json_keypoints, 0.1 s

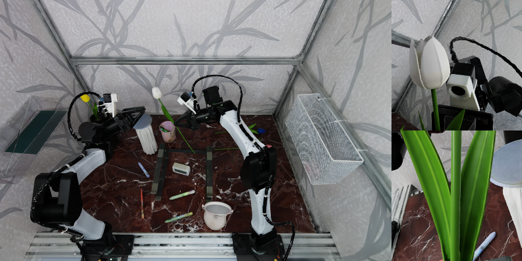R 396 25 308, -10 95 -30, 91 -4 -41, 1. L 391 155 387, 41 -87 27, -83 -22 52, 45. Camera -119 -54 885, 64 0 -77, 0 -100 0
{"right": {"points": [407.1, -88.4, 344.4, 385.8, 25.8, 312.5, 405.3, 25.0, 303.8]}, "left": {"points": [341.8, 260.1, 354.7, 363.8, 148.2, 404.0, 417.4, 162.7, 370.5]}}

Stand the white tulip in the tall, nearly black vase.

{"right": {"points": [401.7, -87.9, 356.8, 379.6, 26.7, 327.1, 398.0, 26.6, 319.4]}, "left": {"points": [344.9, 257.7, 354.4, 366.9, 145.4, 403.0, 420.1, 159.7, 368.4]}}
